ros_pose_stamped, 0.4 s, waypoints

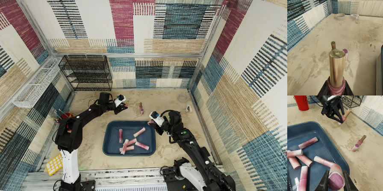R 270 -170 196, 61 62 -49, 75 -65 11, 24. L 466 -3 132, 25 -84 -48, -97 -24 -7, 24. Camera -116 -48 911, 65 -10 -75, -14 -99 2
right_pose: {position: {x: 0.2696, y: -0.1700, z: 0.1960}, orientation: {x: -0.774, y: -0.383, z: -0.476, w: 0.166}}
right_gripper: {position: 0.0237}
left_pose: {position: {x: 0.4659, y: -0.0030, z: 0.1323}, orientation: {x: 0.665, y: -0.544, z: 0.422, w: 0.290}}
left_gripper: {position: 0.0239}

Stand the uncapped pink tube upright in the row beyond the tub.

right_pose: {position: {x: 0.3023, y: -0.2000, z: 0.1945}, orientation: {x: -0.855, y: -0.280, z: -0.423, w: 0.111}}
right_gripper: {position: 0.0000}
left_pose: {position: {x: 0.5056, y: -0.0581, z: 0.0967}, orientation: {x: 0.561, y: -0.546, z: 0.442, w: 0.438}}
left_gripper: {position: 0.0000}
